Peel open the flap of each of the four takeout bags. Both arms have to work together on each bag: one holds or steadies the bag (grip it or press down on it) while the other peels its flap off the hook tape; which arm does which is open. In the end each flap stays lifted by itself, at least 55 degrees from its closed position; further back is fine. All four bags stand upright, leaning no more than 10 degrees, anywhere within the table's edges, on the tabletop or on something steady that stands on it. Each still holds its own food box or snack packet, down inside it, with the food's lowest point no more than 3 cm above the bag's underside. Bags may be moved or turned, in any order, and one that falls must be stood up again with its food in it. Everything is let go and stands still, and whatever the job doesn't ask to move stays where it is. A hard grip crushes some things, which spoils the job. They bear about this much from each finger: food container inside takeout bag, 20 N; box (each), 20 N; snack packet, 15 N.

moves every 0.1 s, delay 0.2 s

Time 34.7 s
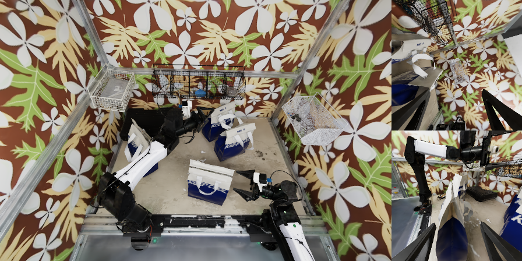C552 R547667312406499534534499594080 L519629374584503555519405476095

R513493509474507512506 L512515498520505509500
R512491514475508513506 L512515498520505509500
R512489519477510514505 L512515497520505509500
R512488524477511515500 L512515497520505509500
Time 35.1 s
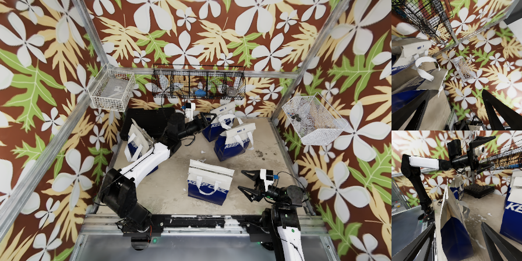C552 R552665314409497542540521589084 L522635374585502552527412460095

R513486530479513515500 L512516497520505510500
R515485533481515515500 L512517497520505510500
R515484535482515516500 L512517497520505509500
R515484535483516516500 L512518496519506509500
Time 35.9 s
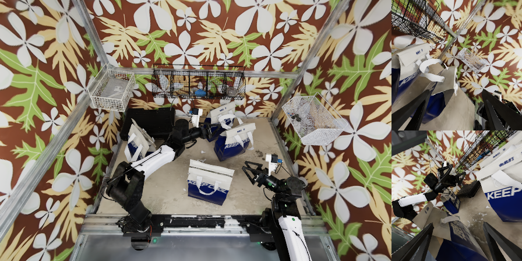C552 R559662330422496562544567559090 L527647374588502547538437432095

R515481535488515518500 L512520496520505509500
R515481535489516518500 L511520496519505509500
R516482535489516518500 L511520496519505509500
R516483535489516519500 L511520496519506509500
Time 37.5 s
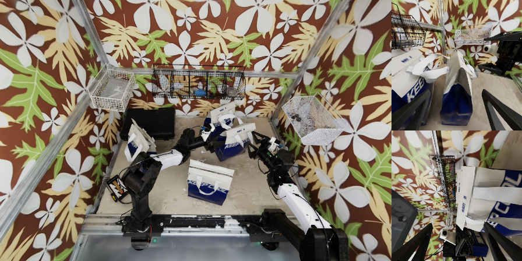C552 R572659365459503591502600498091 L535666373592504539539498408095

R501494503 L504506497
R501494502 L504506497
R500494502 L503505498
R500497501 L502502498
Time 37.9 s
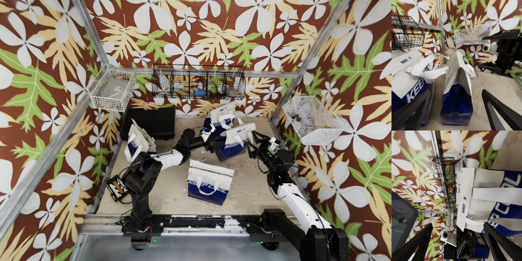C552 R573658366460503592501600497091 L535666373592504538538499407095

hold
hold
hold
hold
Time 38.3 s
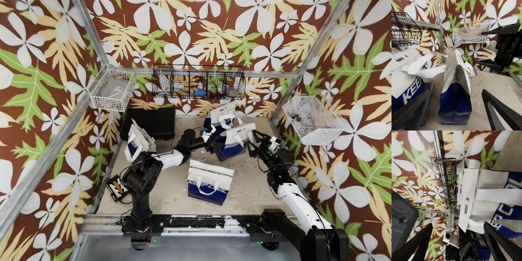C552 R573657366461502592501600498091 L536668372593505536536499407095

hold
L513507507
L525515513
L535515517
L535509519
L521496515502496498500
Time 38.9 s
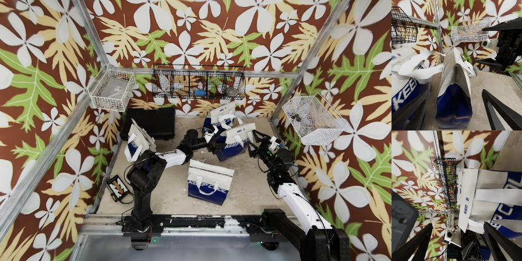C552 R573657366461502592501600498091 L541672373594506534534498406095

L508491512502495498500
L499494509500495499500
L498495508500496499500
L498495507500497499500
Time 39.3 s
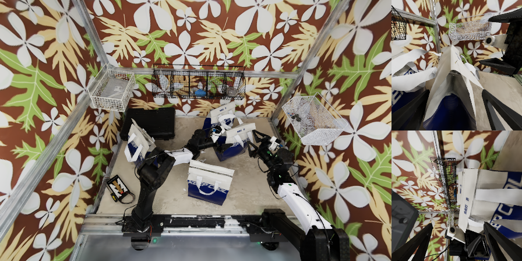C552 R573657366461502592501600498091 L549674376594505533533499406095

L498495507500497499500
L498495506500497499492
L499497504500498499492
L499499502500499500484
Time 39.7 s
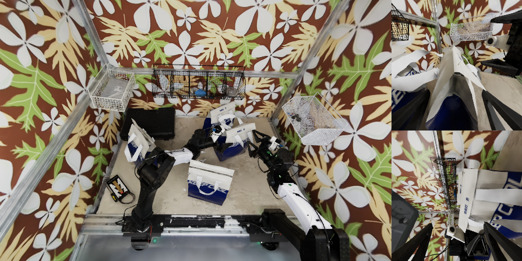C552 R573657366461502592501600498091 L549673376594505535535499406093

L500499501500500500484
L500499500500500500484
L500500500499500500484
L500501499499500500484
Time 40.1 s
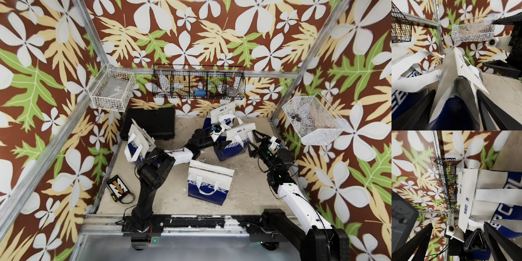C552 R573657366461502592501600498091 L549672377593504536536500407072

L500501499499501500484
L500501499500501500492
L500501499500500500492
L500501499500500500492
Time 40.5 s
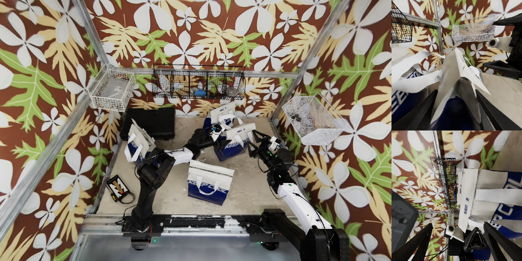C552 R573657366461502592501600498091 L549672377593504537537499407067

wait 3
R495501511
R489502521
R485500530
R486496532503501501500
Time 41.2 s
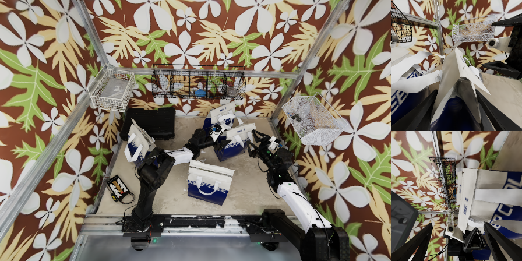C552 R572658367461504592501600496091 L549672377593504537537499407067

R492489527506502501500
R495487522506503501500
R495484513505502501500
R495481509504501501500 L501501498
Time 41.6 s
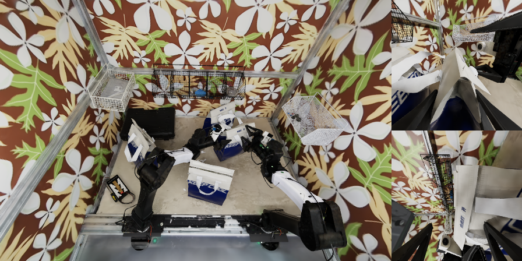C552 R567661377460506591501600494091 L548672378593504538538499407067

R498475505504501501500 L503501496
R499475503 L503501495
R500479502 L503501496
R501479500 L502502496
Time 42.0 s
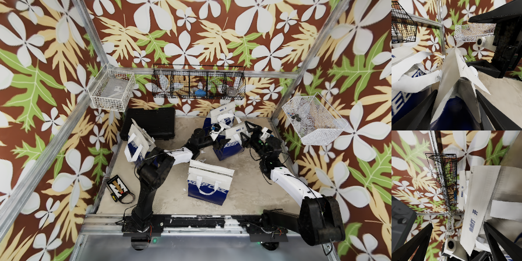C552 R566656380460502592501600498091 L547672379592504539539499408067

R501472499 L502501497
R501467499503501500500 L502502497
R501460499505501501500 L502503497
R500455499506501501500 L502504497
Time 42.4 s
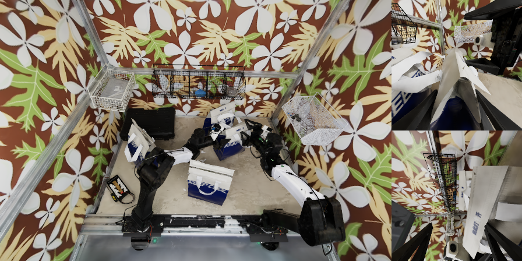C552 R566654381460507591501600493091 L548672379592503538538500408067

R500448498508501501500 L502506497498502502490
R501441498510501501500 L502507497497502502490
R501432496513501502500 L502508497497502503490
R501423494515501502500 L502509497497501503490
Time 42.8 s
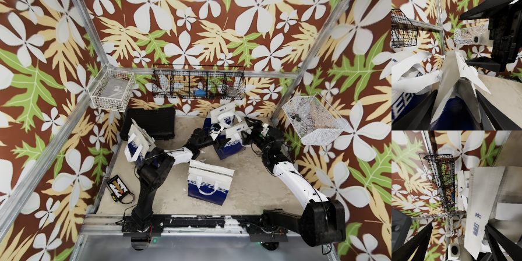C552 R566652382460515590502599485092 L548670379592501539539500408067

R501426494517501502500 L502509497497502503490
R503436490513501502500
R504460489505501501500 L498500504
R503480493 L497500504
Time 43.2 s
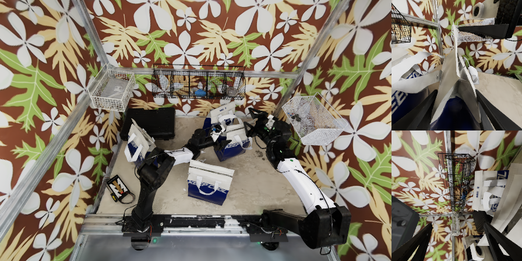C552 R566634382460504592501600496092 L549672377593504536536500407067

R502490495 L497500504
R502498496 L498500504
R502500496 L498500504
R502498496 L498500504
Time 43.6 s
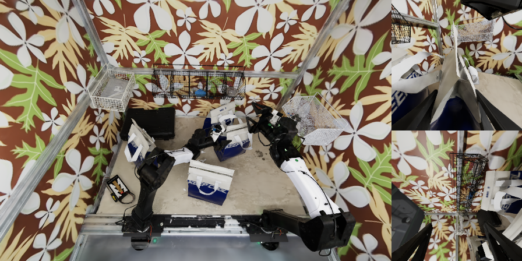C552 R566626381460501592501600499092 L549672377593504535535500406067

R502497496 L498500504
R502496497 L498500504
R502497498 L498500503
R502498499 L499500503
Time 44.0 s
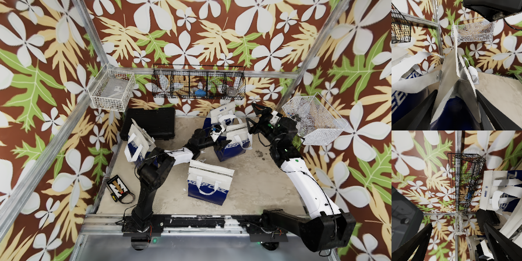C552 R566627380460502592501600498092 L549672377593504536536500407067

L499500502
hold
hold
L500500501500499500527
L500500501500499500527
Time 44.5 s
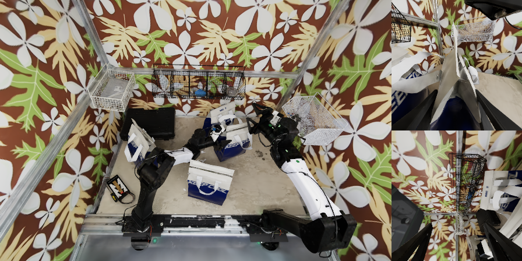C552 R566626380460502592501600498092 L549672377593504536536499407067

L500499502501499500518
L499493502504499499500
L500490501506499498500
L500489501506499498500
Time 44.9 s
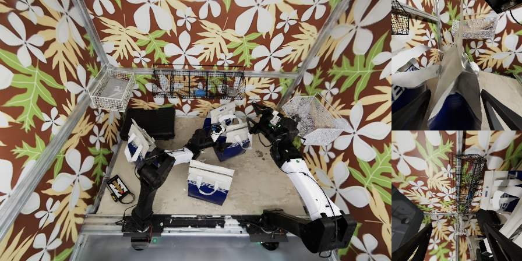C552 R566626380460502592501600498092 L549675377593508535536495407092

L491485497505500498500
L481483494505500498500
L470482487504500499500
L462475485505500498500
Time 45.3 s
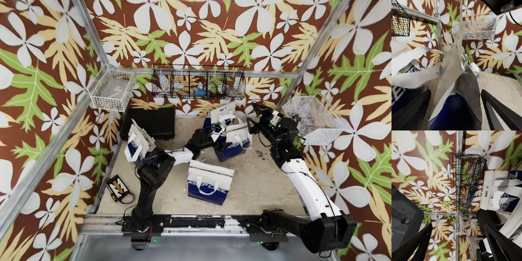C552 R566626380460502592501600498092 L548675377593507536536496407092

L459469501506499497500
L460470518507497497500
L463478537506495498500
L467484545505494498500
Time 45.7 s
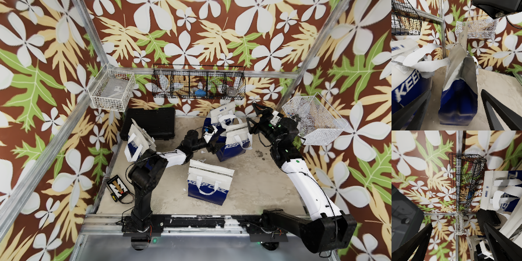C552 R566626380460502592501600498092 L537673377592508539540495408092

L472485549504494498500
L475494550502494499500
L477500544501494500500
L480501538500495500500
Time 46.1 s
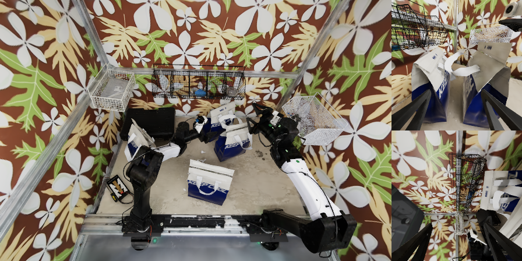C552 R566626380460502592501600498092 L525668393587503549549499413092

L487500527500497500500
L491499521500498499500
L496499511
L498499505
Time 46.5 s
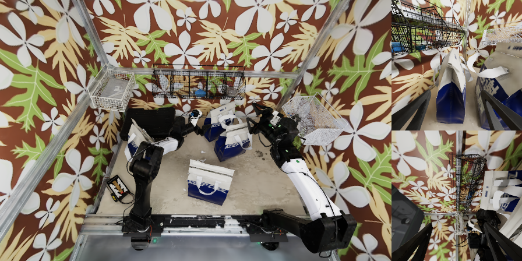C552 R566626380460502592501600498092 L519669405583502555555500417092

L499498502
L499497502
L499497502
L499497502
L499498501
hold
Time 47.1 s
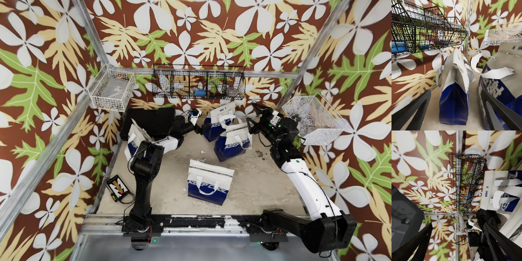C552 R566626380460502592501600498092 L518669407583501556556500417092

hold
hold
hold
hold
